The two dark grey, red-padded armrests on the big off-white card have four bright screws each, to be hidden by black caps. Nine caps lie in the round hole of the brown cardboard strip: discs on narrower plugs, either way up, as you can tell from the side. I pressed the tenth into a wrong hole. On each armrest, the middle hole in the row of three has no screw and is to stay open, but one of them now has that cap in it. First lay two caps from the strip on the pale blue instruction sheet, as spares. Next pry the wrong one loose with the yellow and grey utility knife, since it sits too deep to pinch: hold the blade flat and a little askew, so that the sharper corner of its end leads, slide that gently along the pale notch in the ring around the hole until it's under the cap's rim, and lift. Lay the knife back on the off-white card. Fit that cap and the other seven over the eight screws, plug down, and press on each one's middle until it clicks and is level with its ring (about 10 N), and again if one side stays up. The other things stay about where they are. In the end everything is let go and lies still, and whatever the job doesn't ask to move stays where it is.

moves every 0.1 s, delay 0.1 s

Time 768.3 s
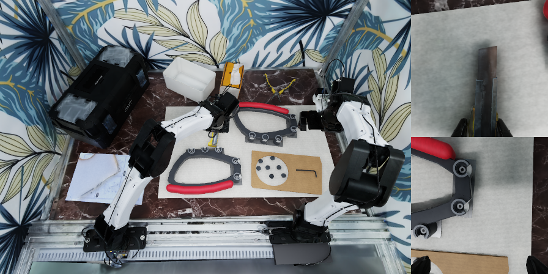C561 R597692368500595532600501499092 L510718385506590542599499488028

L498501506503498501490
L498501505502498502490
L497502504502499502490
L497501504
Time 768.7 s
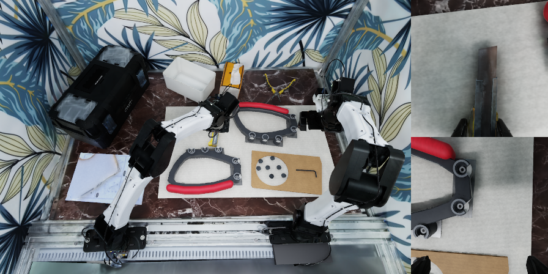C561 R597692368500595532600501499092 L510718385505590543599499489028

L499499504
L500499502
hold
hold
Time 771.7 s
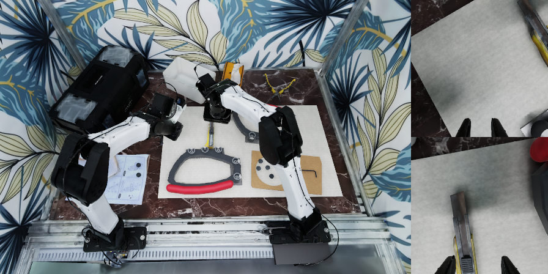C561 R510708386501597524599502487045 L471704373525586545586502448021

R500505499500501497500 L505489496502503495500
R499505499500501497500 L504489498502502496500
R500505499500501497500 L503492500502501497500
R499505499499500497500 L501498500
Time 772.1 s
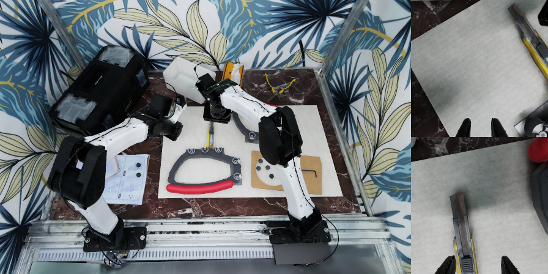C561 R510708386502597524599502486045 L472701373529584546584500446021

R500505499
R500503499 L499502499
hold
hold
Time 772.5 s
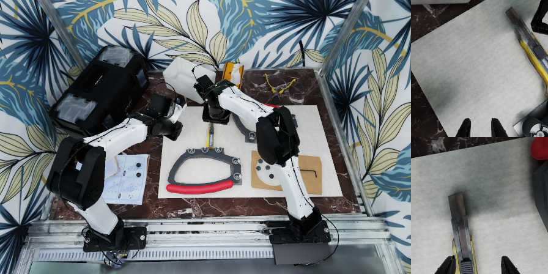C561 R510710386504597523599499486045 L472701372531583547584499446021

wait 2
R494503498500497500500
R488507497500495500500
R484514496500493500500
R483520497500492500500
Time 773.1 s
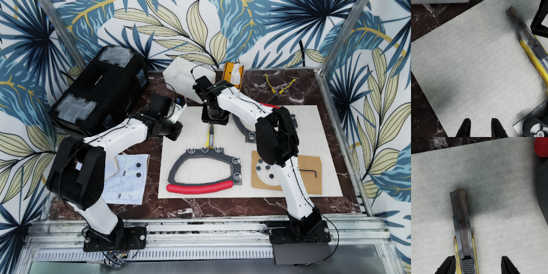C561 R509710384504597523599499487045 L472701372531583546584499446021

R489522499501494500500
R495523501501496501500
R499521501
R500519502
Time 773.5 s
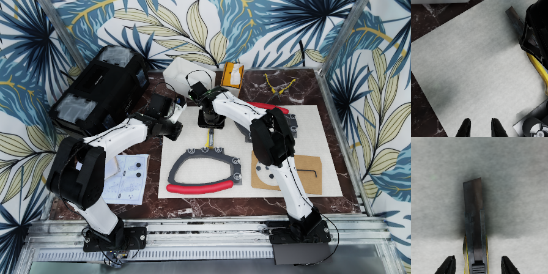C561 R505716383504597523600498492045 L472701372531583546584499446021

R500513503
R500510502
R501508501
R502508500
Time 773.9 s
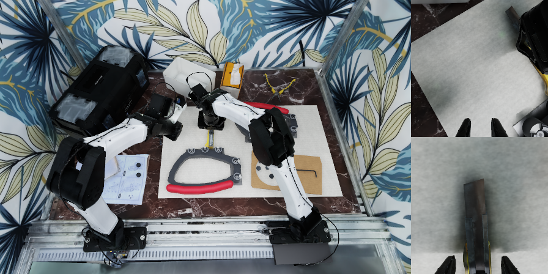C561 R505718384503597524600499492045 L472701372531583546584499446021

R502508500
R502508499
R502507499
R502505500
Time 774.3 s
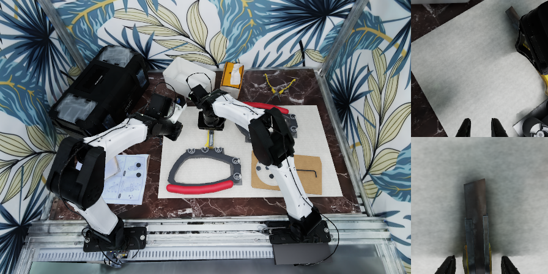C561 R505719383503597524600499493045 L472701372531583546584499446021

R501502501
hold
hold
hold
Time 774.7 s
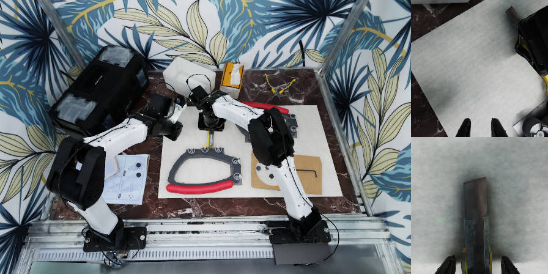C561 R505720383503597524600499494045 L472701372531583546584499446021

R499500500500500500485
R500500500500500500485
R500500500500500500492
hold
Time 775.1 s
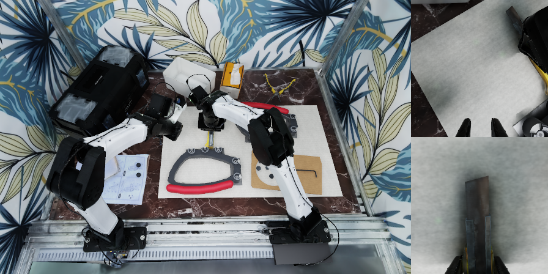C561 R505720383502597523600499494030 L472701372531583546584499446021

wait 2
R500499500500500500492
R500499500500500500492
R500499500500500500494
R500499500500500500495
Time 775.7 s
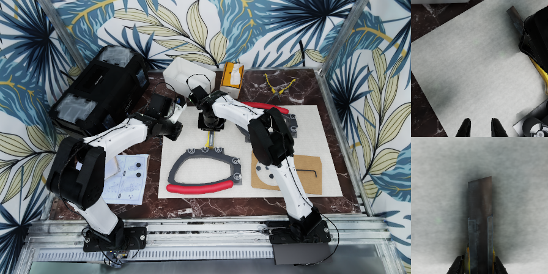C561 R505720383502597523600499494027 L472701372531583546584499446021

R500499500500500500495
R500499500500500500485
hold
hold
hold
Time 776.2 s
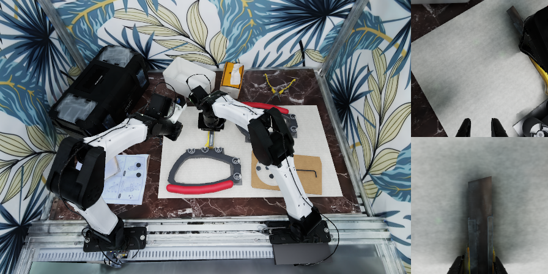C561 R505720383502597523600499494027 L472701372531583546584499446021

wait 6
R500492501
R500486501
R499470501
R499457501
R504452497
R510453492
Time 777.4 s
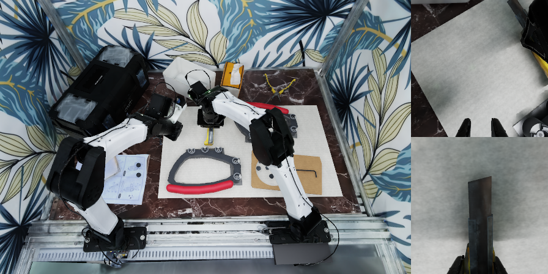C561 R504714384502597524600500494027 L472701372531583546584499446021

R520464482499497499490
R526468477500494500490
R534473473502493501490 L506500501500501500500
R536478474503492503490 L513500501500502500500
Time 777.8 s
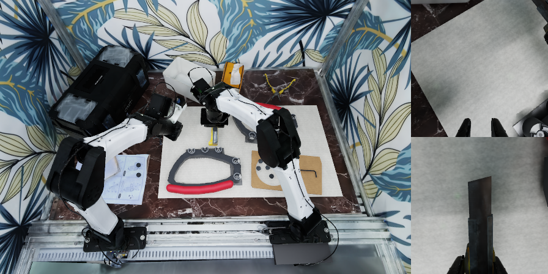C561 R510708378504598520600496498027 L472701372531583546584499446021

R536481475505491504490 L530500502501505499493
R535482476506489505490 L546500505501507499493
R537483474506488505490 L565501508501510498490
R538483472506487505490 L575502509502510498494
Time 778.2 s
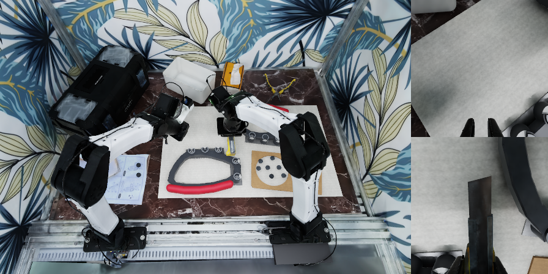C561 R525707367503598518600496505027 L481700372534582545580499440013

R540484471506487504490 L578503509502510498490
R541486469506486504490 L579503508502510498494
R541488468506486504490 L576504508501510498500
R541490467505485504490 L573505507501510498500
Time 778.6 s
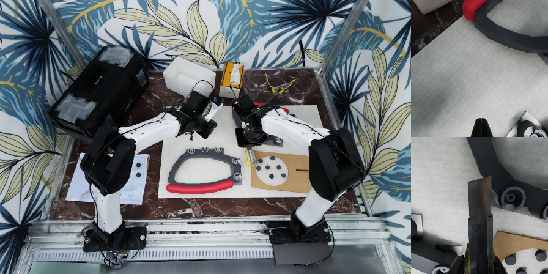C561 R540705356499598519599498516027 L507700375543580543571499430000

R541491466504485503490 L565508505500509499500
R541493466504485503490 L559511503499508500500
R534496471504485502490 L550515502498506501500
R528498475503485502490 L543517501498504502500
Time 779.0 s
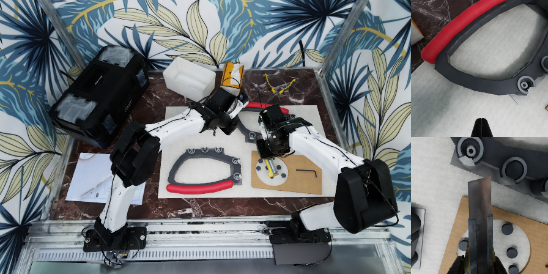C561 R556703345496598521597499525027 L529699378550577540563500423000

R518508490501488501490 L529517500498502502500
R513517501501491501490 L519517498497501502500
R506518508501494502490 L509514499497500502500
R501516511502495502490 L505512501
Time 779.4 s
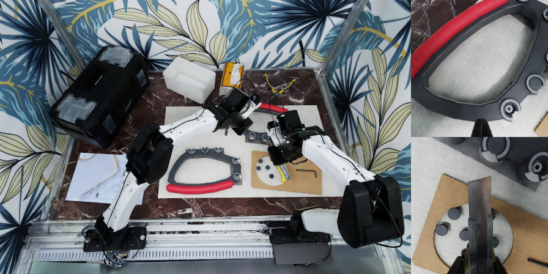C561 R563705342494598520594499533027 L539701378551577538560500420000

R498508510503496502490 L503511501
R497503507503497502490 L503511500
R498501503503499502490 L503511500
R498500501502500502490 L503511501
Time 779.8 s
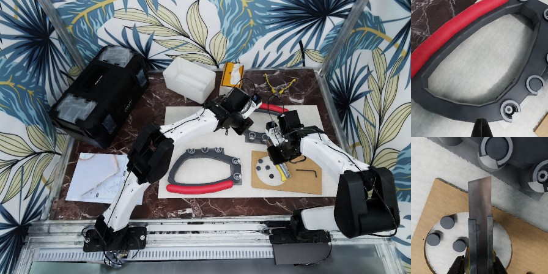C561 R564708344493598520593499536027 L539701378551577538560499420000

L503510500
L502507500
L501502499
L501498500
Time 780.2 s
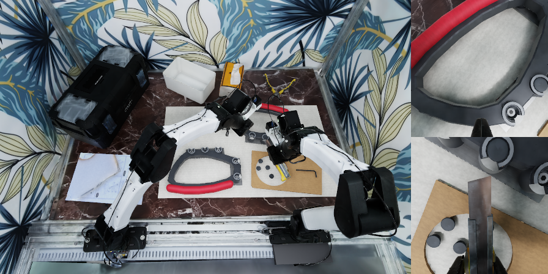C561 R563709344492598521593500536027 L539704378550579537561499421000

L501497500
R499498501 L501497501
R500498501 L501498501
hold
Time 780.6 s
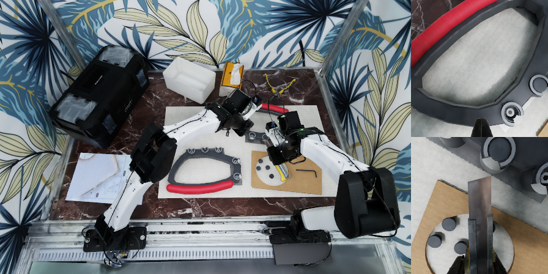C561 R563709344491597521593500536027 L540704378550579537561499421000

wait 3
R498504501 L501505499
R497509502 L502509498
R495513503 L503515498
R494516503 L504522497
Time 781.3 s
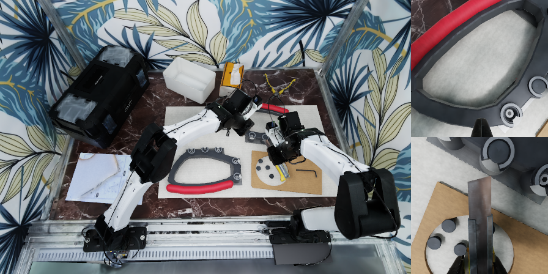C561 R563709345491597523593500536027 L540704378550578537561499420000

R495516503 L502526497
R496515502 L500527498
R498511504 L499523498
R498508505 L498518499500500501500
